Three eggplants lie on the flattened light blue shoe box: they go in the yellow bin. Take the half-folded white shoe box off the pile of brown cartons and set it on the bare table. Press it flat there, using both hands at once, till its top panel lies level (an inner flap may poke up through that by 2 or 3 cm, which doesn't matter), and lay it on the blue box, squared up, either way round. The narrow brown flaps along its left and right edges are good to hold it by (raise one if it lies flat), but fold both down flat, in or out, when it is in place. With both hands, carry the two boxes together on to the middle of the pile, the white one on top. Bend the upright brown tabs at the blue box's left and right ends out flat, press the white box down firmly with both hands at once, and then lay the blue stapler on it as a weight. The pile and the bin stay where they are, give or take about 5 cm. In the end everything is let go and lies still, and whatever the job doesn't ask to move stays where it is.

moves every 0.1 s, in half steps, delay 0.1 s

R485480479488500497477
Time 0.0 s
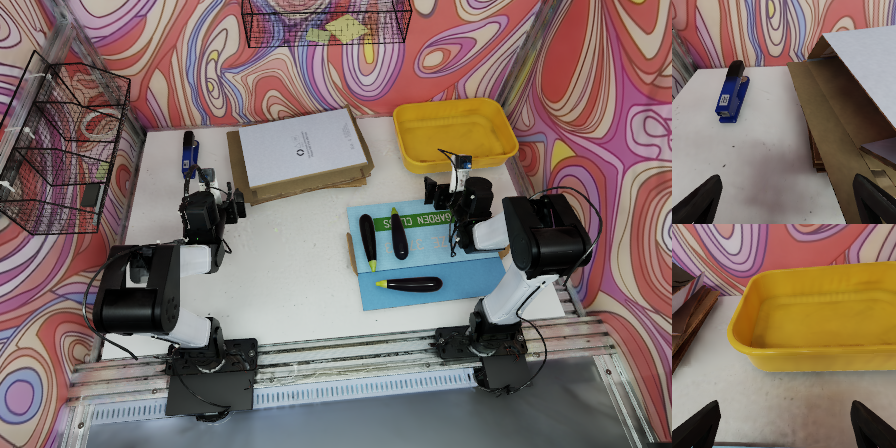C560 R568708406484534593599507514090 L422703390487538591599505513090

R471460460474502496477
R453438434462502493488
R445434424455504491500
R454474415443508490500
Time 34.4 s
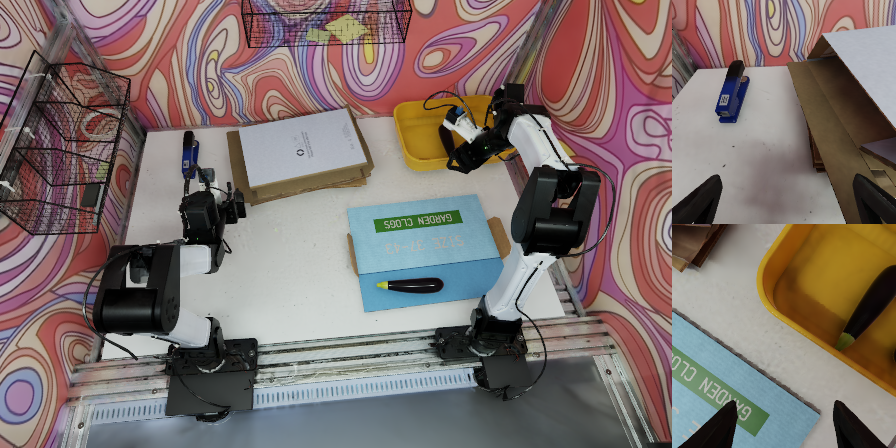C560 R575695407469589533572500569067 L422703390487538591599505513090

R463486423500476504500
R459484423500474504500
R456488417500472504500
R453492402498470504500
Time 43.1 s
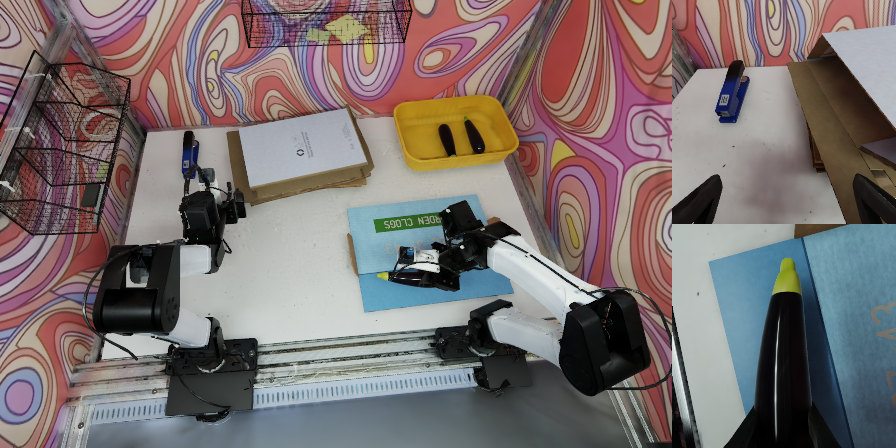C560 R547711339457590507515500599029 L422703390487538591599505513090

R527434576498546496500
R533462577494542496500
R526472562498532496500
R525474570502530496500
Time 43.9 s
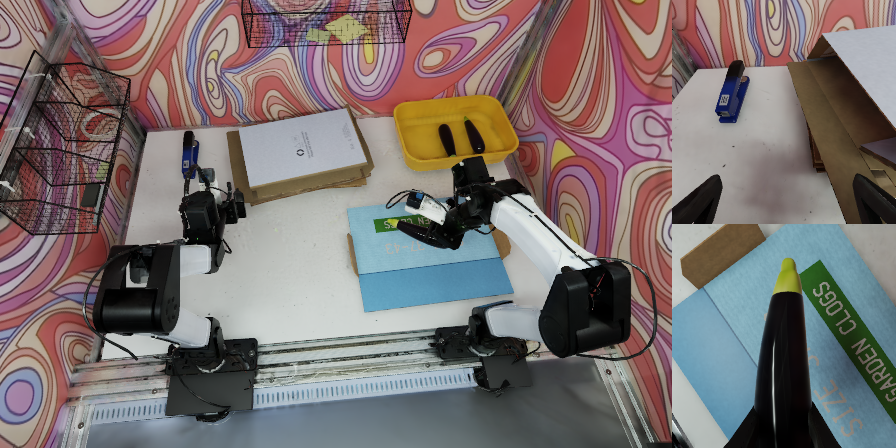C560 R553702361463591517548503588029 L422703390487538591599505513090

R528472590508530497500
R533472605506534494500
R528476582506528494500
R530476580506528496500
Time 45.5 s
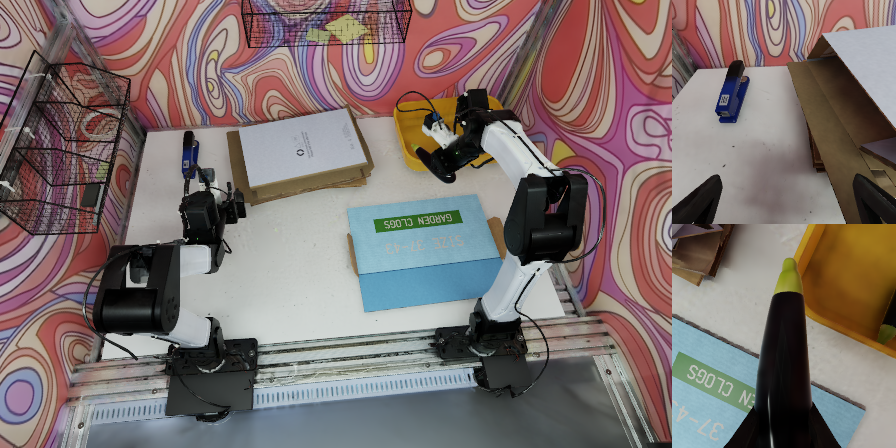C560 R563697407479592532585502552029 L422703390487538591599505513090

R533496577502532496500
R533494599504534496500
R533496577504530496500
R535504573502532494500
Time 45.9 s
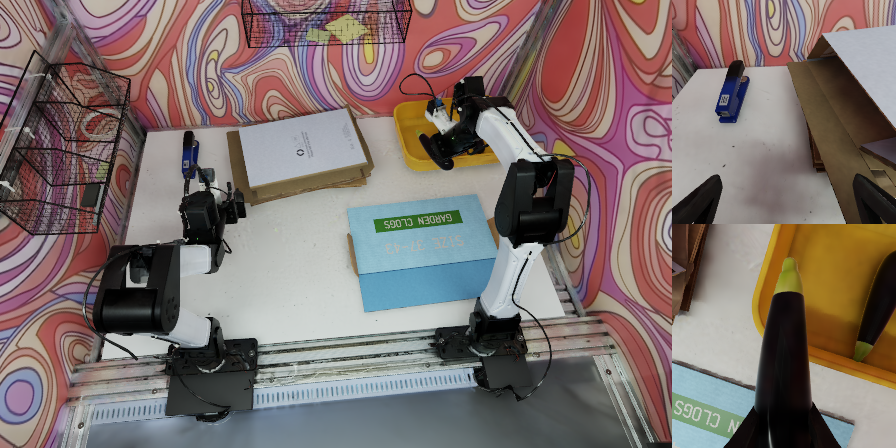C560 R564698419483592535591502541029 L422703390487538591599505513090

R537508573500534494500
R540510593503538492500
R535510571503530492500
R532520564502528494500
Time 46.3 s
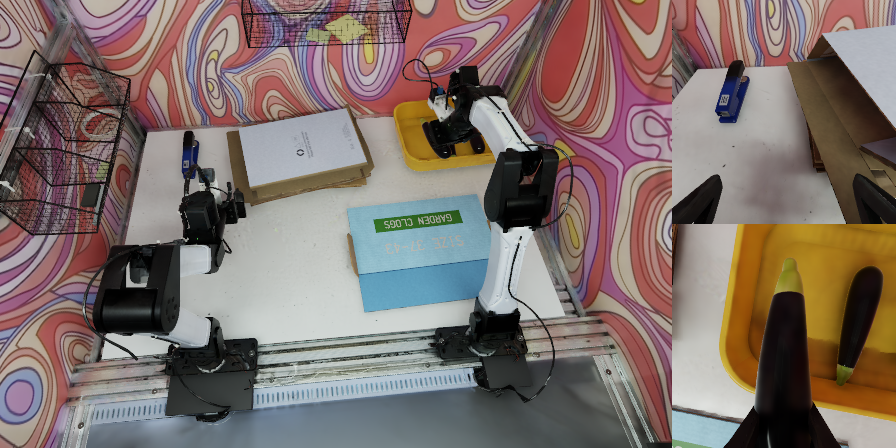C560 R566700431488592537596501529029 L422703390487538591599505513090

R528526564502528498500
R524530584506530500500
R523530570504524498500
R524546552504520498500
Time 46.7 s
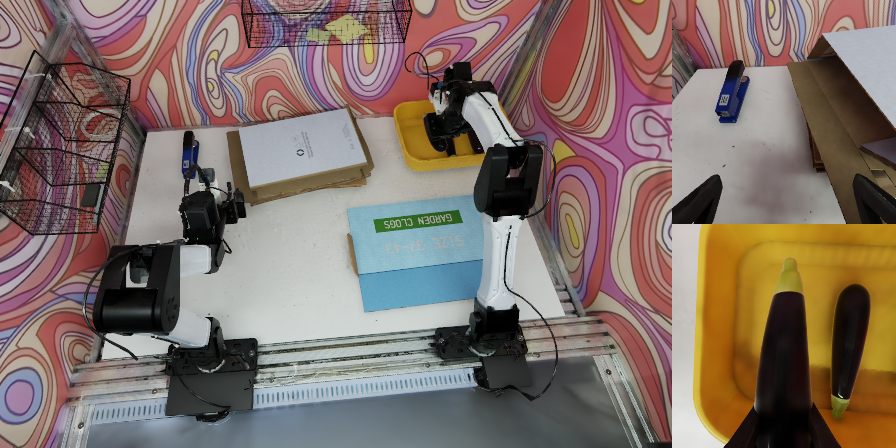C560 R566706441491592538598502518029 L422703390487538591599505513090

R523552538504516496500
R521554540508512497500
R523558540508510495500
R522546532506508494500
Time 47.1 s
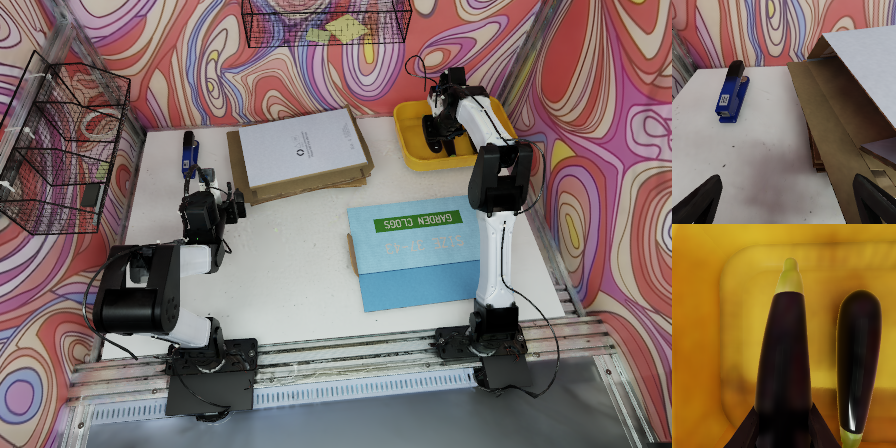C560 R566714444491592539599503514029 L422703390487538591599505513090

R522540526504508494500
R521532522506506494500
R521532518504506494500
R521534514502506494500
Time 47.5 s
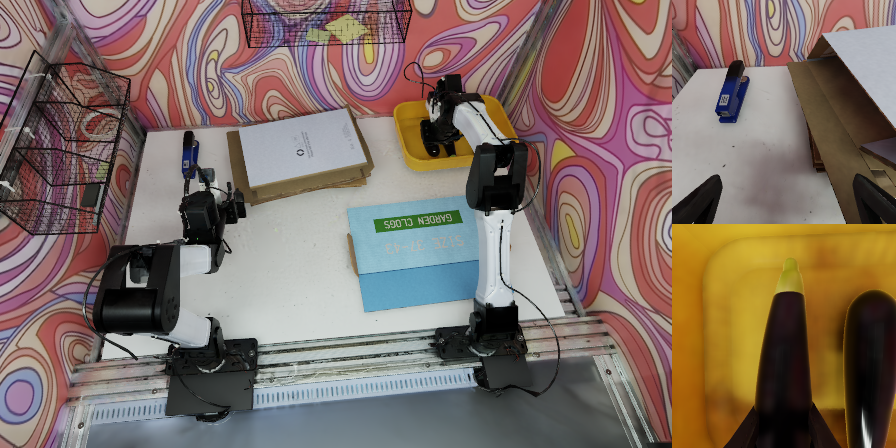C560 R566719446492592539599503514029 L422703390487538591599505513090

R521528516502506494500
R521528514502506494500
R521528512502506494500
R521530512502504494500
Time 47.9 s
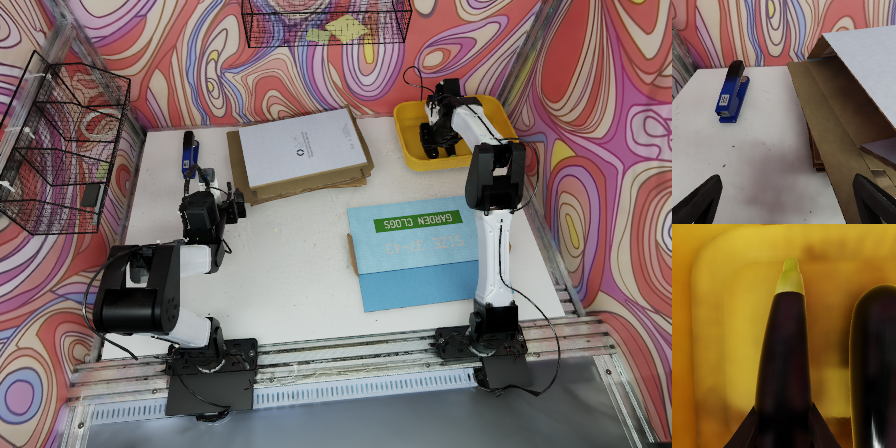C560 R567722446492592539599503513029 L422703390487538591599505513090

R519528511502504494500
R519522513502504494500
R519516511502504494500
R519512511502504494529
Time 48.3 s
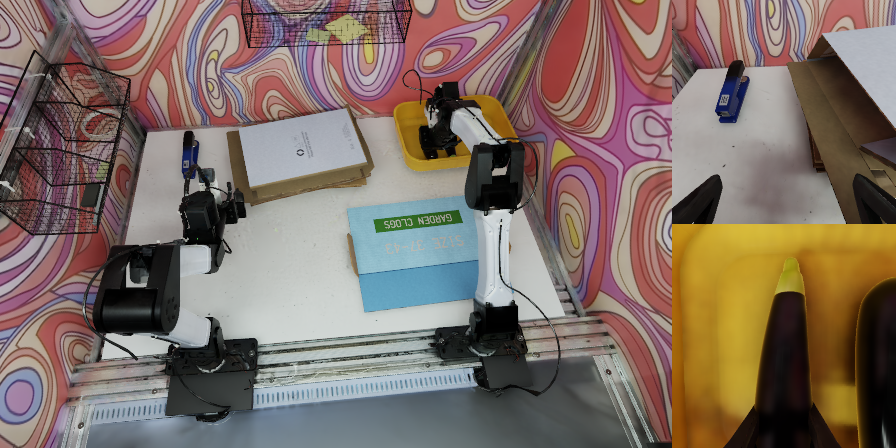C560 R567724446492592538599503513029 L422703390487538591599505513090

R519510511504504494529
R519510511504504494518
R519510511502504494500
R519506509502504496500
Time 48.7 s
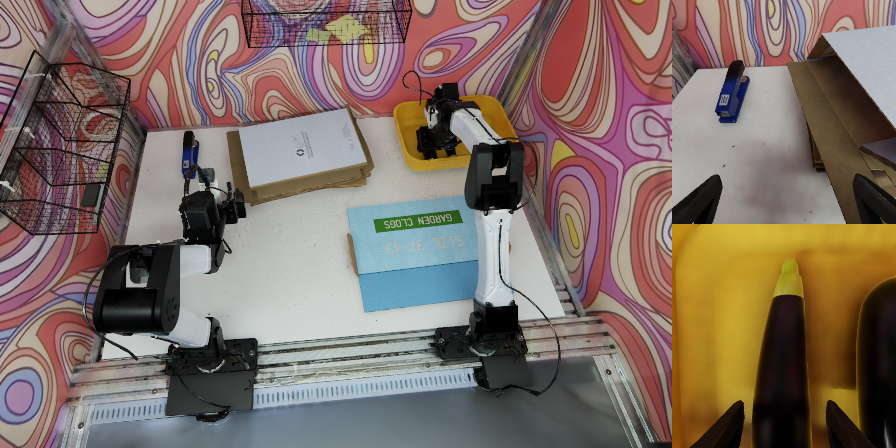C560 R567725446493592539599502513057 L422703390487538591599505513090

R516504507
R512498507
R506492506
R500492506
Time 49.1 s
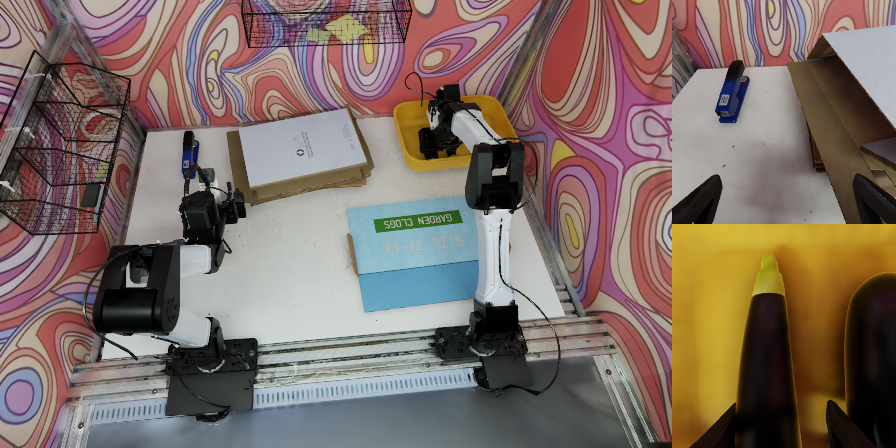C560 R569726447495592539599501511057 L422703390487538591599505513090

R498494504
R498494504
hold
hold
